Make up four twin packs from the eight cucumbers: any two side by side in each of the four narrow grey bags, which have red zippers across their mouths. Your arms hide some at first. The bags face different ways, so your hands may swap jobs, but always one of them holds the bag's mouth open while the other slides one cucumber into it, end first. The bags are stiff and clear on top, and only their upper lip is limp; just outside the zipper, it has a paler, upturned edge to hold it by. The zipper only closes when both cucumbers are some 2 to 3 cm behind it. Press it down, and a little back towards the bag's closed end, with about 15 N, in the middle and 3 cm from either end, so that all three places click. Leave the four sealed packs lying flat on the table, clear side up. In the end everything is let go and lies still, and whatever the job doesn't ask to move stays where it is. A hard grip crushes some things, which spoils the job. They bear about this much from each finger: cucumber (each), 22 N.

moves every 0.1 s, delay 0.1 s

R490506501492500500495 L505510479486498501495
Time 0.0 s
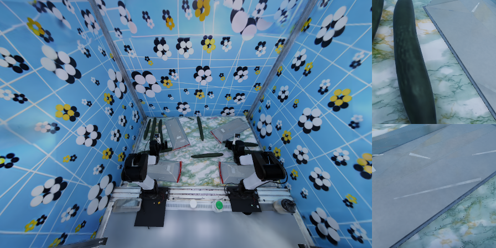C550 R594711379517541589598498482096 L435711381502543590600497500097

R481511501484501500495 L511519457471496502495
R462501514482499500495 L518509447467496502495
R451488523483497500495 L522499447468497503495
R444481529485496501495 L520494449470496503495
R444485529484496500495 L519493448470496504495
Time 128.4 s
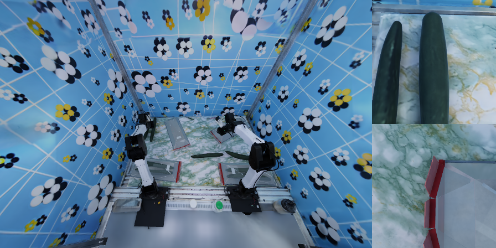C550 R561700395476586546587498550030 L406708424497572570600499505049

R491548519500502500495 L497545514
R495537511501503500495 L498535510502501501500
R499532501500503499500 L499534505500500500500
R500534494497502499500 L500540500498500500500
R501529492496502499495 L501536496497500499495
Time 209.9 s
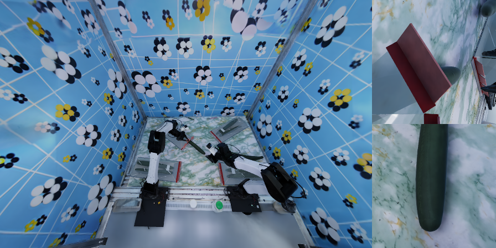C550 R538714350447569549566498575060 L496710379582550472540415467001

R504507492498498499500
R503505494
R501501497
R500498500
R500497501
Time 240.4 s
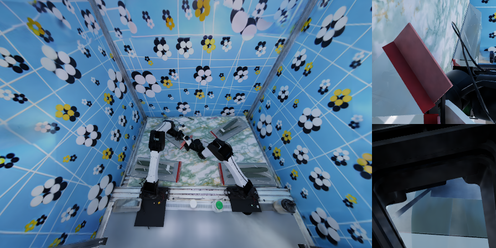C550 R481723386419517556557499582021 L493709381589535470529407478001

R497490507502502503500 L505500495
R497490507502502503514 L505500495
R497490507502502503507 L505500495
R498490508502503503500 L505500494
R498491507502502503500 L505500494
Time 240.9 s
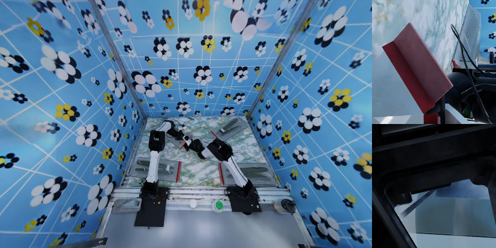C550 R481723386419517556557499582028 L493709381589535470529407478001

R498491507502502503500 L505500494
R499491507502502503500 L505500494
R509493497500502500500 L505500494
R520495488499502497500 L505500494
R533500476495502492500 L505500494
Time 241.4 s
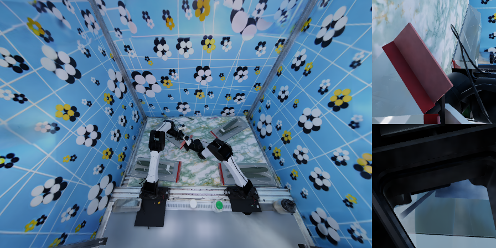C550 R482723385419517556557499582028 L494709381589535469529407478001

R542504467492501488500 L502500497
R549505460488500484500 L495510510511498512500
R555506455486500481500 L492519520521495523500
R551500458485499480540 L492518519527495530500
R545495461485499480540 L492515520529495532500
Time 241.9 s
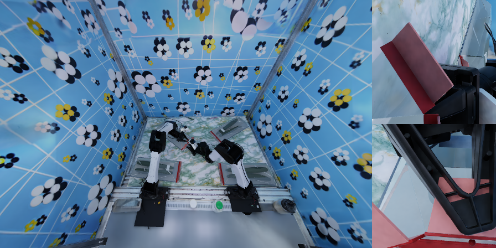C550 R500719370425538554559501581056 L497712377581552471542416466001

R539489466486499482540 L492511521529494532500
R539490465485500481524 L492509521529494531500
R543496465484503481514 L491510522529493531500
R548501464483505481500 L491510522530493530500
R562506458481512479500 L490510522530493530500
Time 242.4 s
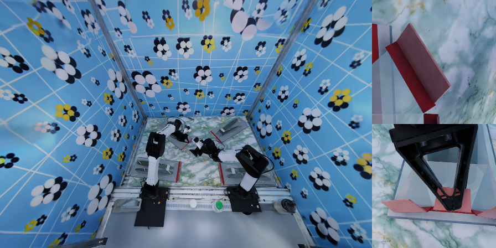C550 R509705363431549552560501580090 L497716377560579488564444447001

R573508452480518478500 L490508523530493529500
R581505447480523480500 L490507523530493529500
R584504445481526482500 L490506523530493528500
R567502454486521487500 L491505522528494525500
R549501462491514492500 L492505521527495522500
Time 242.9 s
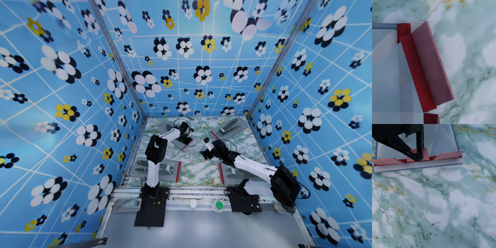C550 R533694350451562561578500562090 L497721378530594514576485437001

R530511473492508493500 L489509519521496517507
R520519481492504493500 L487513517516497512507
R514524486492502493500 L488513514510497507506
R511522488493501494500 L490512512506497504500
R509519489494501495500 L491512509503497503500
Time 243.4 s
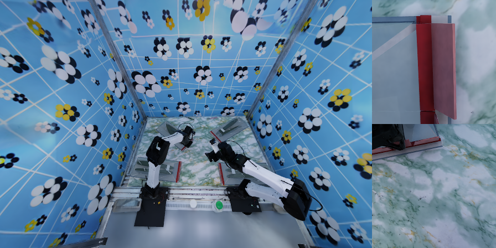C550 R538692346457565563582500557090 L494725378516595526576505436005

R508518489494500495500 L489515507502497503500
R507515491495500496500 L487518505501497504500
R504509494497500498500 L485522502499497505500
R502503497 L483525499498497507500
L481529497496497507500
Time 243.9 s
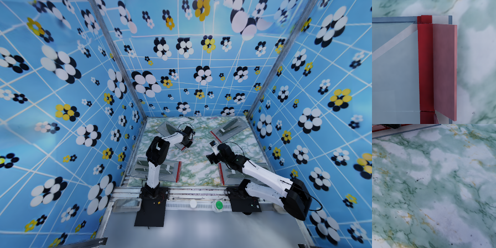C550 R540697343460570559583500556090 L494725379516595527576505435005

R499497500 L477534493495496509500
R499497500 L475538490493496510500
R499498501 L471544482489496512500
L466551476486496514500
L457561465481496518500
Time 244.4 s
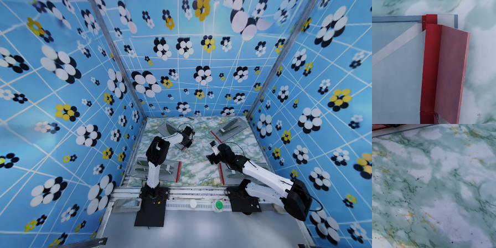C550 R540696343459569559582500557090 L494726379516595527576506436005

L449571454476496522500
L450570454476496522500
L452568456477496521500
L452568456477496521500
L452567456477496521500
L452567456477496521500
L452567456477496521500
L452568456477496521500
L452568456477496521500
L467548474486496514508
L482527492494497508508
L490516500498497504500
L496506507502497501500
L493494503499497502500
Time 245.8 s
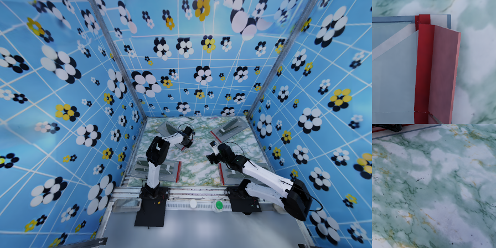C550 R540696343459569560582500557090 L495726378517595527576505435012

L489482499496497503500
L488469501497497502500
L492457507500497500500
L500459528507497500495
L506463548512496500495
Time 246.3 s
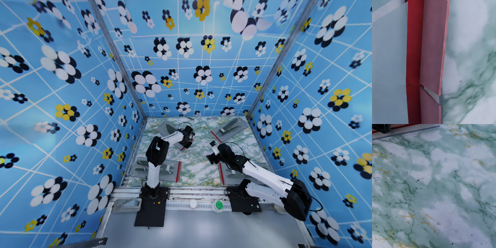C550 R540696343459569560582500557090 L494718375514597518575501434008

L516478561514496499495
L522499563511495499495
L516519550508495500500
L510524538508495500500
L502522528509495500500
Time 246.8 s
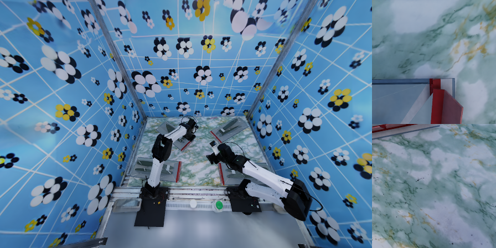C550 R540696343459569560582500557090 L501720388516596521575502434000

L501518527510495499500
L498517523509495500500
L496519519507495501500
L494517517506495502500
L494515517506495502500
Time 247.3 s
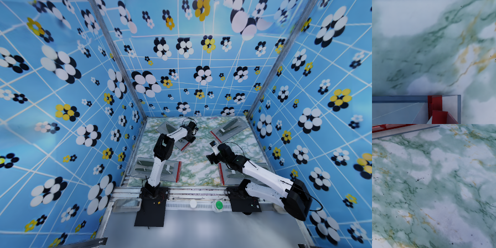C550 R540696343459569560582500557090 L502725389516596523575503434000

L492518514504495503500
L490521512502495504500
L489523509501495504500
L487526507500495505500
L484532504498495507500
L481537500496495508500
L476545495493495510500
L472553490491494512500
L465564481487494515500
L457576471482494519500
L458575471482494519500
L459575471483495518500
L459574471483495518500
L459574472483495518500
L460573473483495518500
L460572473483495518500
L460573473483495518500
L459574472483495518500
L473553488491495512500
L487530505500495506500
L494518511503496503500
L501506516506497499500
L498495516505496500500
L497484516506496500500
L489482508507496499500
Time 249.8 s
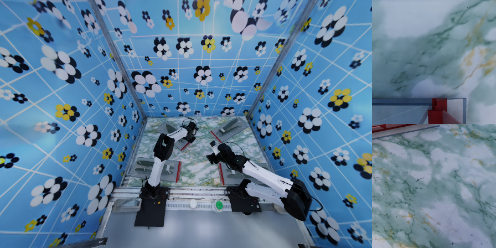C550 R540696343459569560582500557090 L501725389515596523575504434000

L481481500510496498500
L470482488510496498500
L465482481509497498500
L467483484510497497500
L468484488511496497500
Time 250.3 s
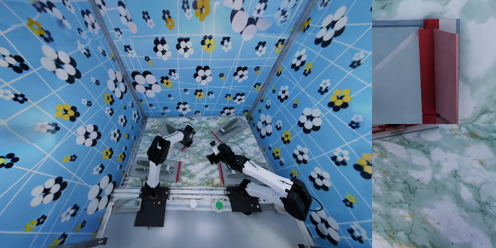C550 R540696343459569560582500557090 L491724374513597521575504434000

L478493501511496497500
L489501512511496497500
L496504520510497497500
L497505519509497498500
L496506518508496499500
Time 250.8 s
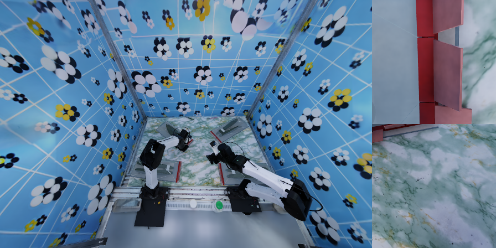C550 R540696343459569560582500557090 L485726368514596522575504434000

L496508518507496500500
L493512515505496501500
L491515513504496502500
L489518510503496503500
L487521508502496504500
L483526503499495506500
L479532498497495508500
